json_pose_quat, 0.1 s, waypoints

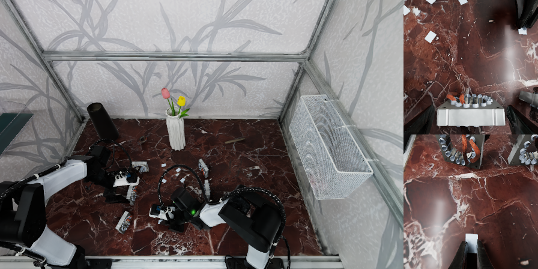R 166 37 13, 2 74 -67, 100 -3 0, 14. L 271 184 60, -1 -54 -84, -100 2 0, 86. Camera -102 -110 867, 64 -1 -76, 0 -100 1
{"right": {"position": [0.166, 0.037, 0.013], "rotation": [0.282, -0.656, -0.636, -0.292], "gripper": 0.014}, "left": {"position": [0.271, 0.184, 0.060], "rotation": [0.202, 0.673, -0.684, 0.196], "gripper": 0.086}}

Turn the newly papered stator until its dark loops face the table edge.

{"right": {"position": [0.165, 0.037, 0.028], "rotation": [0.282, -0.656, -0.637, -0.290], "gripper": 0.013}, "left": {"rotation": [0.202, 0.673, -0.684, 0.194], "gripper": 0.047}}
